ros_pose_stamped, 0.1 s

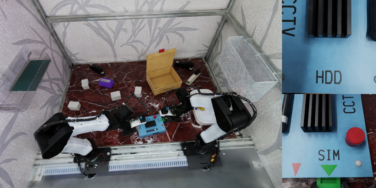R 176 -127 32, -12 69 -71, 99 17 -1, 24. L 131 62 29, 10 -48 -87, -98 -19 -1, 22. Camera -199 32 872, 57 -2 -82, -6 -100 -2
right_pose: {position: {x: 0.1764, y: -0.1267, z: 0.0320}, orientation: {x: -0.598, y: -0.705, z: -0.243, w: 0.293}}
right_gripper: {position: 0.0237}
left_pose: {position: {x: 0.1307, y: 0.0622, z: 0.0286}, orientation: {x: 0.746, y: -0.616, z: 0.200, w: 0.158}}
left_gripper: {position: 0.0217}

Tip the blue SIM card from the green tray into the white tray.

right_pose: {position: {x: 0.1763, y: -0.1276, z: 0.0301}, orientation: {x: -0.599, y: -0.707, z: -0.241, w: 0.288}}
right_gripper: {position: 0.0196}
left_pose: {position: {x: 0.1308, y: 0.0620, z: 0.0287}, orientation: {x: 0.745, y: -0.616, z: 0.200, w: 0.158}}
left_gripper: {position: 0.0000}
